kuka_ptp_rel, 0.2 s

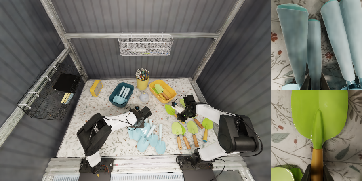R joints -1 93 49 -36 -6 -34, 294 -287 20, 17 12 -98, 56 -83 0, 21. L joints -51 105 65 -40 -11 -49, 247 51 25, 24 0 -97, -3 -100 -1, 17. Camera -49 60 799, 63 -1 -78, -2 -100 -1

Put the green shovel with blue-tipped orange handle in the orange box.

R: PTP_REL {A1 0.03, A2 -4.35, A3 -0.04, A4 -4.47, A5 0.00, A6 0.10}
R: GRIP(0.0)
L: PTP_REL {A1 1.02, A2 -3.10, A3 1.16, A4 -4.18, A5 0.18, A6 1.11}
L: GRIP(0.0)
